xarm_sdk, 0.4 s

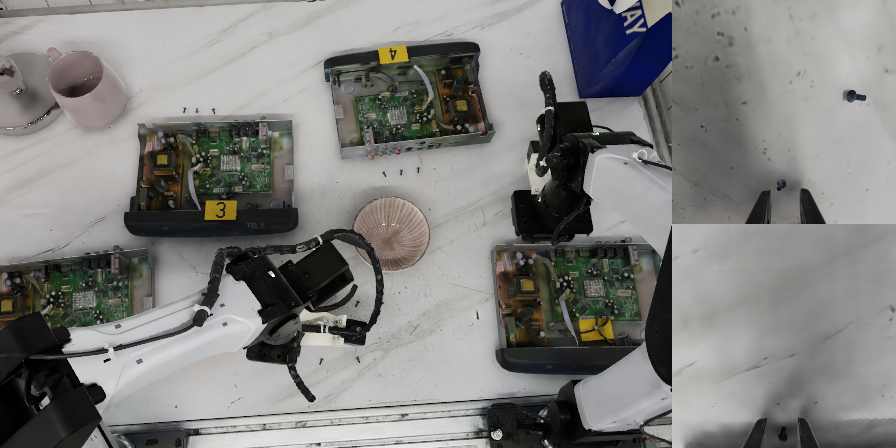R 278 -315 17, -5 -2 -100, -7 -100 3, 18. L 155 71 22, 0 2 -100, -98 18 1, 18. Camera 39 -1 833, 32 -2 -95, -7 -100 0
right.set_servo_cartesian([277.9, -314.8, 16.8, 178.4, 2.8, -4.0])
right.set_gripper_position(164)
left.set_servo_cartesian([155.3, 70.8, 21.7, 179.7, 1.2, -100.2])
left.set_gripper_position(165)

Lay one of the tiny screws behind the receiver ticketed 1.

right.set_servo_cartesian([287.0, -315.1, 17.6, 178.8, 0.7, -3.9])
right.set_gripper_position(169)
left.set_servo_cartesian([156.8, 68.2, 12.2, 180.1, 0.6, -99.8])
left.set_gripper_position(172)
